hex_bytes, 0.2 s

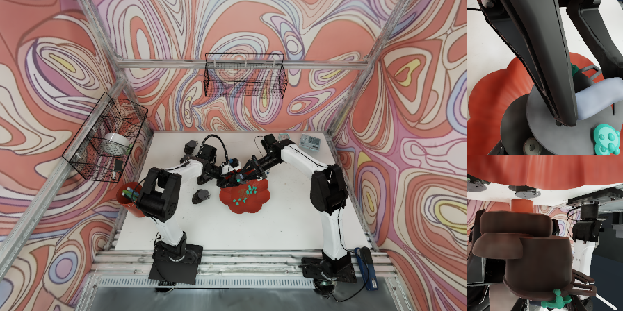R 41 721 446, -86 37 -34, 37 2 -93, 30. L 12 779 462, 84 54 -1, 3 -7 -100, 56. Camera 895, 0 79 61, 100 0 0

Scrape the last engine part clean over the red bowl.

84D81174D8497DE82CFFF806807801800800800D60
